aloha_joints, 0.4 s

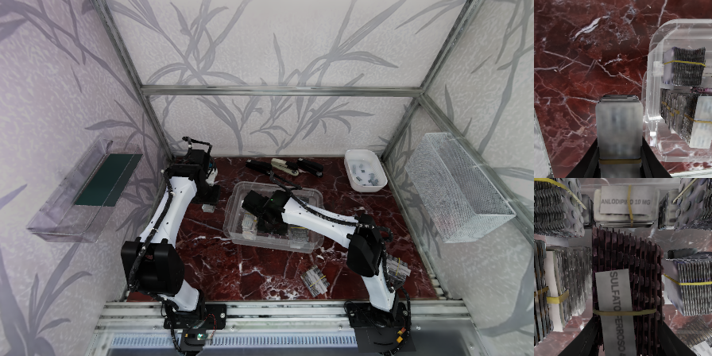R joints 57 122 109 -70 14 65, 270 46 109, 27 -2 -96, -14 -99 -2, 48. L joints -4 90 86 -68 1 3, 343 274 187, 30 -4 -95, -14 -99 0, 36. Camera -120 76 883, 63 -1 -77, -1 -100 1
[-0.072, 1.576, 1.494, -1.185, 0.010, 0.051, 0.39, 0.993, 2.125, 1.900, -1.222, 0.239, 1.130, 0.52]

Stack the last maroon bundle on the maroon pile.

[-0.072, 1.576, 1.494, -1.185, 0.010, 0.051, 0.25, 1.001, 2.120, 1.871, -1.208, 0.268, 1.134, 0.05]
